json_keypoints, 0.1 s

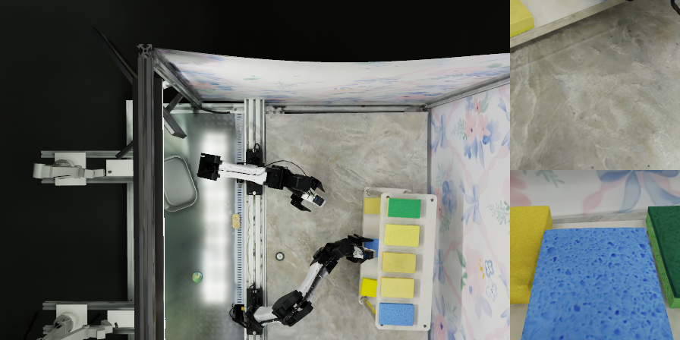R 476 -6 120, 93 -3 -36, -5 -100 -5, 64. L 244 198 169, 67 -49 -56, -57 -82 4, 92. Camera 5 357 2005, 0 -2 -100, 100 0 0
{"right": {"points": [363.7, -2.3, 163.1, 477.8, 35.9, 121.8, 473.5, -48.1, 117.9]}, "left": {"points": [163.7, 256.8, 235.8, 212.0, 152.0, 170.7, 276.0, 244.2, 166.6]}}

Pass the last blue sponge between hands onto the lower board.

{"right": {"points": [363.8, -2.4, 163.1, 476.9, 15.6, 121.0, 474.6, -27.8, 119.0]}, "left": {"points": [167.2, 257.3, 242.2, 218.8, 151.2, 181.6, 284.0, 243.3, 181.0]}}
